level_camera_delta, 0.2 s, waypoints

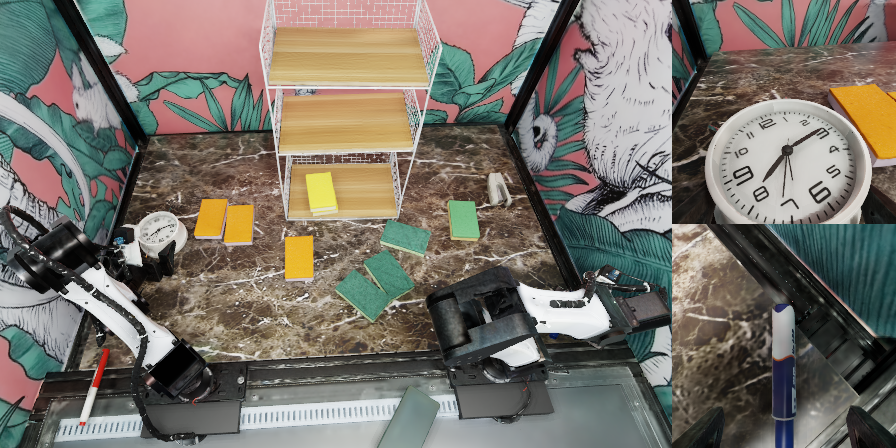R 500 777 306, 34 83 44, 79 1 -61, 79. L -441 803 494, 14 23 96, 99 0 -14, 89. Camera 838, 0 82 57, 100 0 0

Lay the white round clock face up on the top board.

R500500500500500500501 L505479498500501500486
